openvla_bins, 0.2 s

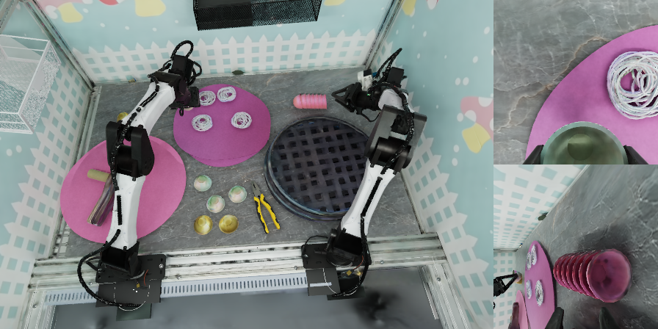R 324 -242 1028, -66 -26 71, 57 44 69, 29. L -221 -228 1064, -4 1 100, 99 -10 4, 59. Camera 899, -2 -46 -89

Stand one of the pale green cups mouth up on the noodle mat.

127 128 129 125 128 129 79 128 128 128 128 128 128 132
